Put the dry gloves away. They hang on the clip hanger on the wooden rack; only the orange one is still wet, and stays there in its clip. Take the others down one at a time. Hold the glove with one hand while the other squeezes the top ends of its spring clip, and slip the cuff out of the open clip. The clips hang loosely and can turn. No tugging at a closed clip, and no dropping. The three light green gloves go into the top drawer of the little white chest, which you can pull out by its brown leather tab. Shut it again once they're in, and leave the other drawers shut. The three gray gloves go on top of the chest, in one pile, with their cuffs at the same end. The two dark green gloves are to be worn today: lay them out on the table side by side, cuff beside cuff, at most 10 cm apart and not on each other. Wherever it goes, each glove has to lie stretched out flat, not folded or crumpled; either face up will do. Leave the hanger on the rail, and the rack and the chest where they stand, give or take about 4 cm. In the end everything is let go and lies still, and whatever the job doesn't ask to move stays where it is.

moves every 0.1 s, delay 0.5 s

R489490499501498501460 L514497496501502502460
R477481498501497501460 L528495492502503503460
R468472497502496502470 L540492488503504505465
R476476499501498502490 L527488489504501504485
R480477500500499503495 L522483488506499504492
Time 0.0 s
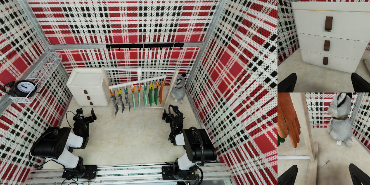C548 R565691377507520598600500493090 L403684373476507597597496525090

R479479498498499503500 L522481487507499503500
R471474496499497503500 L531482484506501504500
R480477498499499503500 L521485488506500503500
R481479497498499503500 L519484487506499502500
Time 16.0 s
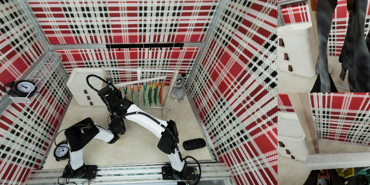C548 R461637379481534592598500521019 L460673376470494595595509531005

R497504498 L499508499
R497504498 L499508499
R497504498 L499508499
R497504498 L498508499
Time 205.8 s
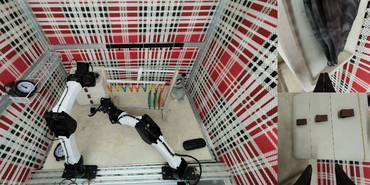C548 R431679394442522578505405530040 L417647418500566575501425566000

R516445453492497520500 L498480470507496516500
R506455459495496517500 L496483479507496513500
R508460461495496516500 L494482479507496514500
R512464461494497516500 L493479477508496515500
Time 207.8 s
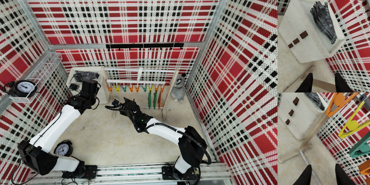C548 R480652372454523586564441549040 L426639382470542585549430552035

R519479486499501519500 L514497476509500515500
R519482487499501518500 L515500476508501514500
R519483489499502517500 L520502477508502514500
R517483490500501517500 L520501479508502513500
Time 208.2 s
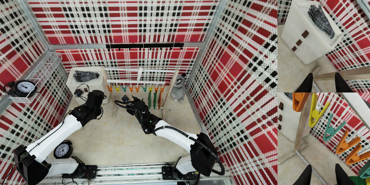C548 R492647371461520590577454543040 L433642373468533589565439546035

R517484491500502517500 L524503478508503513500
R507487489501499514500 L514498485506500508500
R506487490501499513500 L515501488505500508500
R508488492501499514500 L520505489504502509500
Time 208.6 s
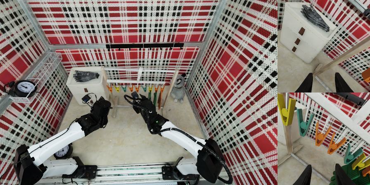C548 R503644373469518593588467535040 L442646367470524592577449538035

R515487495501501515500 L528511486503504511500
R508487492502499513500 L522509488502503509500
R506487494503499513500 L521507490503503508500
R507489496503500513500 L523507491503503508500
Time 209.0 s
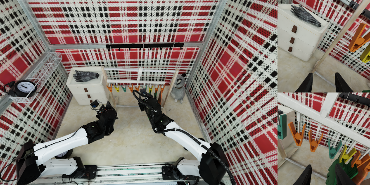C548 R511643375476516596594479527040 L451648362474516595585456530035

R513490500502502514500 L530512490502505509500
R506489497503500512500 L524510491502504508500
R494489492504496509500 L523508493502503507500
R485489489504492506500 L525507494502503507500
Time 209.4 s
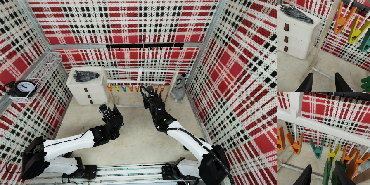C548 R520642378484516597598489517040 L461653359480513597591466523035

R482489488504491504500 L533510494502505508500
R482489488504491503500 L526505496502504506500
R481489488504491502500 L527500498503504504500
R481489488504491502500 L531498500503504503500
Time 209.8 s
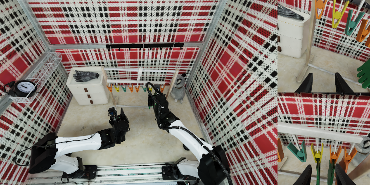C548 R528642381493516598600498507040 L472657356486511598596475516035

R484489489504492502500 L540502500503506505500
R487490491504493502500 L531502499502505504500
R491493495503496501500 L531502501502505504500
R495497499502498500500 L534501503503505504500
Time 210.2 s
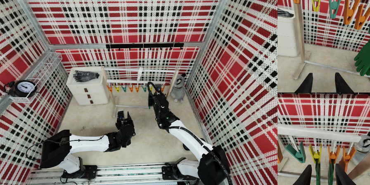C548 R528642381493516598600500507040 L481664355492510599599487510035

R497499500 L542504505503507505500
L532504503502506504500
R500502501 L532503504503506504500
R501502501 L535500506504506503500
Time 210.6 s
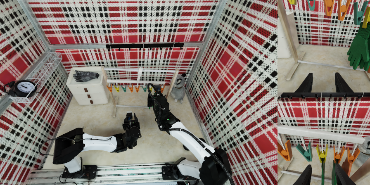C548 R525640379487513598599502513040 L492668355496509600600495504035

R500503501 L541503508504507504500
R500502501 L533504506503506504500
R501502501 L528500505503506504500
R500502501 L525496505504505502500
